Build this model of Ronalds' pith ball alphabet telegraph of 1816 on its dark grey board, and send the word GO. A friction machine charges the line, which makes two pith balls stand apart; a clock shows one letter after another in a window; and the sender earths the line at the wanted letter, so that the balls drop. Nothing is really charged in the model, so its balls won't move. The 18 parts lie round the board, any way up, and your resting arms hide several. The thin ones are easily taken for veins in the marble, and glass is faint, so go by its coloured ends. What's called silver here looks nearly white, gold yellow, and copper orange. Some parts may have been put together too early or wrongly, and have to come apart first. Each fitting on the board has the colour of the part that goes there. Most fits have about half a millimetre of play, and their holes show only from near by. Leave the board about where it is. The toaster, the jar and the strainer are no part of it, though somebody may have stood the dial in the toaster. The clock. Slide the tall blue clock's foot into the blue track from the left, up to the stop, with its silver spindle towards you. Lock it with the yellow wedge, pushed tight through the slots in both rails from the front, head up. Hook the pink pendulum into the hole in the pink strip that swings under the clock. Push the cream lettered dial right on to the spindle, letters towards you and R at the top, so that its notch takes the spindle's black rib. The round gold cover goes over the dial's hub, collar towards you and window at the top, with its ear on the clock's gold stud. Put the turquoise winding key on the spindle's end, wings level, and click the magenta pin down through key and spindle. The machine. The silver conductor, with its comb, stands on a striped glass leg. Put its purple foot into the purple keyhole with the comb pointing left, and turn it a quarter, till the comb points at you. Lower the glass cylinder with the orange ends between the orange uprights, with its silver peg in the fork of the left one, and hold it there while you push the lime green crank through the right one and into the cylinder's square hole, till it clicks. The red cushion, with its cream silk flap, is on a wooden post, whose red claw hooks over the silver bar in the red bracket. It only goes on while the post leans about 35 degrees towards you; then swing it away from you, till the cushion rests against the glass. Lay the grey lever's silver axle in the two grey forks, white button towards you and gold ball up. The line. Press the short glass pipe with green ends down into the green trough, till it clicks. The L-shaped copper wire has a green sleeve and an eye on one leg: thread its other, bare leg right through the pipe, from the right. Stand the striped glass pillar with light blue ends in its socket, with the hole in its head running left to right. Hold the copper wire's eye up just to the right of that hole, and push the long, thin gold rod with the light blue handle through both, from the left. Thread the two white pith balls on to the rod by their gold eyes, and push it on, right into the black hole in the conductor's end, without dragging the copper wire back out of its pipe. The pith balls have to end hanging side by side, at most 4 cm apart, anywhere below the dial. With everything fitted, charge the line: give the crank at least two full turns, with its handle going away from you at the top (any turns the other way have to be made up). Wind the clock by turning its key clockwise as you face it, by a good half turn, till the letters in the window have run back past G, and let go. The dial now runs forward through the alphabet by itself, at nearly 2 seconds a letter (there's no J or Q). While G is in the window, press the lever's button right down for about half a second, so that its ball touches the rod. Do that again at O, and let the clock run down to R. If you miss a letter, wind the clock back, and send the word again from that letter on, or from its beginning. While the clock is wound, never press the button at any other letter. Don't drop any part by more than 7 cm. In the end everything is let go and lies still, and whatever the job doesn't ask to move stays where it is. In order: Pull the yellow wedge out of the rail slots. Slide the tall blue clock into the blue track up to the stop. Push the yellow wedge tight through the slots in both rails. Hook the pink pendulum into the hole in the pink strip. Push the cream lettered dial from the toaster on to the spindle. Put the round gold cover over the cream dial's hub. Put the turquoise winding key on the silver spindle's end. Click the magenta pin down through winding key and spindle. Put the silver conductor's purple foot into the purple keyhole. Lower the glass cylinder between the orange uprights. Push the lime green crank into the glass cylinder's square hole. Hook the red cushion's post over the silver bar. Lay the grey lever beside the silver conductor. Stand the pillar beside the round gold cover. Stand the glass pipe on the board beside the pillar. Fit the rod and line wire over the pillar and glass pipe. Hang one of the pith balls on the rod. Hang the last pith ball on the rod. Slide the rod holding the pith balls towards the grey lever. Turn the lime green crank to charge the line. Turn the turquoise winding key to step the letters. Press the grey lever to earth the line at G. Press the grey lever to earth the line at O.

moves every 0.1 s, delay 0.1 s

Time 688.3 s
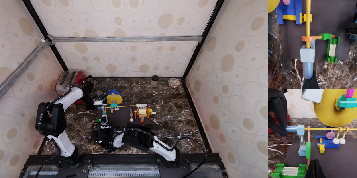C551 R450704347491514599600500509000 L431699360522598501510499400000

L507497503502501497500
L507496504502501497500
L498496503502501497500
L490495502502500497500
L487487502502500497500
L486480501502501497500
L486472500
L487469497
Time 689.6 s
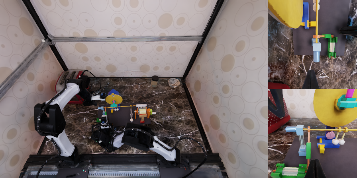C551 R450704347491514599600500509000 L430688363527596504507502400000

L486493491499499503500
L487493492
L487492493
L488493495
L491496496
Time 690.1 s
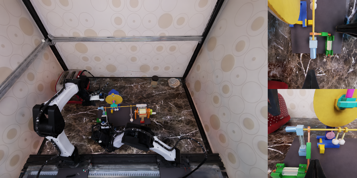C551 R450704347491514599600500509000 L429686362527596503508500400000

L494500498
L497502499
L498502500
hold
hold
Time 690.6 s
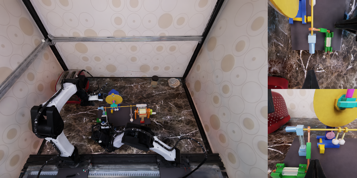C551 R450704347491514599600500509000 L427685361525597503508501400000

hold
hold
R503497492498495497514
R505495484496490494507
R520485480492482489507
R530469479490476487500
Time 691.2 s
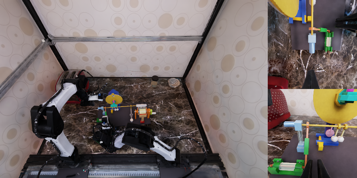C551 R453706345488518598599495513007 L427685361524597503508501400000

R542455484487470486508
R549454490486466485505
R558466496485464482508
R562478497484462479505
R560488494484461478507
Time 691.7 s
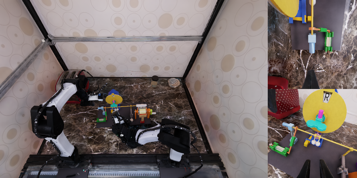C551 R474688343462535586588486545017 L427685361524597503508501400000

R558494490483460479500
R553502487484461480506
R549509484484461481500
R544512483484462482505
R541506484486462485500
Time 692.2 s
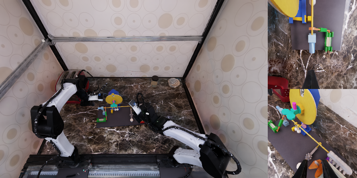C551 R502680351447556564566480572026 L427685361524597503508501400000

R541503484487463488506
R541505484488464489500
R542512484486464489505
R542516483486464489500
R544520485485464489500
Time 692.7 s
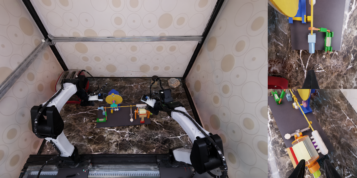C551 R524680357444573538538482591034 L427685361524597503508501400000

R545523485485464489500
R539529486486467490500
R532532486486470492500
R514531482487476495500
R503527483489482496500
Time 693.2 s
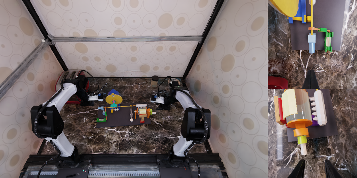C551 R542692363449586509504492600035 L427685361524597503508501400000

R497515482492488498500
R496504484494493499500
R496497485495496501500
R496496485495497501500
R496496485494498501500
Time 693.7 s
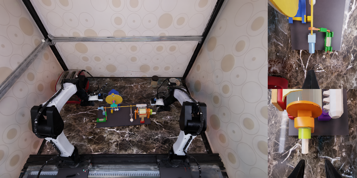C551 R543699362452588501493496600035 L427685361524597503508501400000

R496496485494498501500
R496497486495498501500
R497497490496499501500
R498498493
R499498496
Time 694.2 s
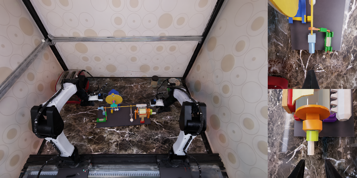C551 R543698359452588496491500600035 L427685361524597503508501400000

R499498499
R499498500
R499498501
R499498501
R499498501
R499498501
R499498501
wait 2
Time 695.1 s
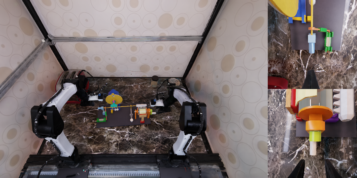C551 R543698358452587495491501600035 L427685361524597503508501400000

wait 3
R496505499
R493510498501500501500
R491515497
R491517498
R493515501
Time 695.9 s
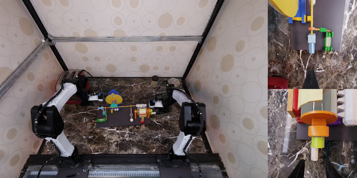C551 R540700357451587494490501599035 L427685361525597503508501400000

R496511503
R497511502
R497512501
R496513500
R495514500
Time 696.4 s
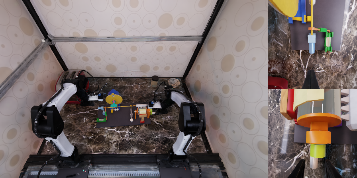C551 R538703357451587496490499599035 L427685361525597503508501400000

R497513500
R498511500
R500509500
R500509499
R500509498
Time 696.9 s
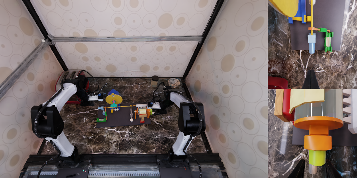C551 R537704357451587497490498599035 L427685361525597503508501400000

R500509498
R500508498
R500506499
R500505499
R500503499
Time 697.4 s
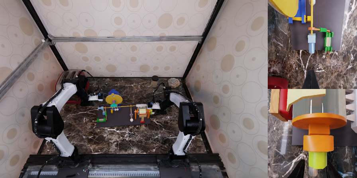C551 R537705357451587496491499600035 L427685361525597503508501400000

hold
hold
hold
R500500500500500500470
R500500500500500500470
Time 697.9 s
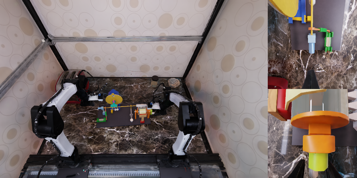C551 R537706357451587496491500600027 L427685361525597503508501400000

R500500500500500500486
R500500500500500500493
R501500500500500500493
R500500500500500500493
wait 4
R502500496
R503499492
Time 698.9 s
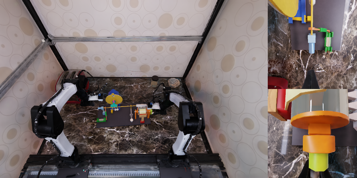C551 R537706357451587496491500600013 L427685361525597503508501400000

R504496486
R505492481
R505486479
R505481479
R505475482
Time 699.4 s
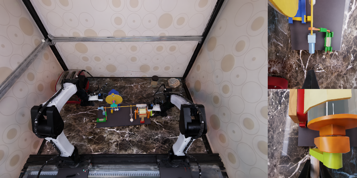C551 R537705353449586496492500600013 L427685361525597503508501400000

R505470486
R503468493
R502466499
R501466507
R501466514503500499490
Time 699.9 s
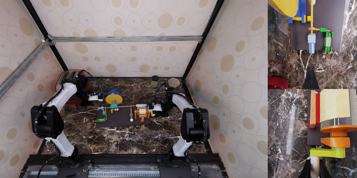C551 R538697349450586493492503600013 L427685361525597503508501400000

R500471521504499499490
R500477526504500499490
R500488527
R500495526
R500501525
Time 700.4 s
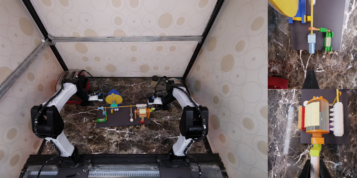C551 R537688357449586496491500600013 L427685361525597503508501400000

R500505524
R500511521
R500514519
R500518515
R501521511
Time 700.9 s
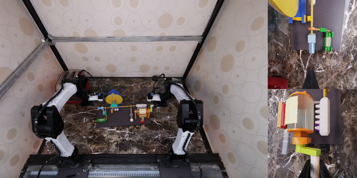C551 R536693365449586495492501600013 L427685361525597503508501400000

R501523506
R502525502
R503524496
R504522492
R504517487
